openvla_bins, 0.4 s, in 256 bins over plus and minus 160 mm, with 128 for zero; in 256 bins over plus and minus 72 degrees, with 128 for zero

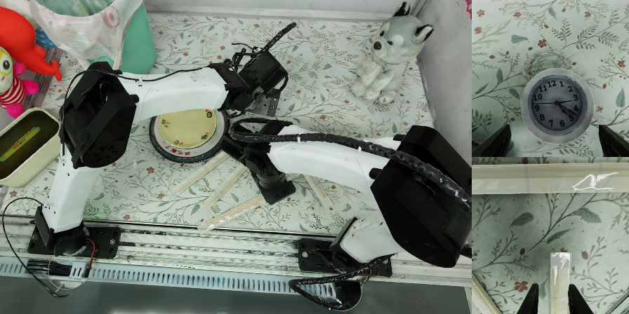R 89 73 721, 16 35 92, 45 81 -38, 28. L 45 -157 800, 16 -18 97, 96 24 -12, 91. Camera 717, -1 -43 -90

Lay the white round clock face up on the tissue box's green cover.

128 128 128 128 128 128 80 128 128 128 128 128 128 254
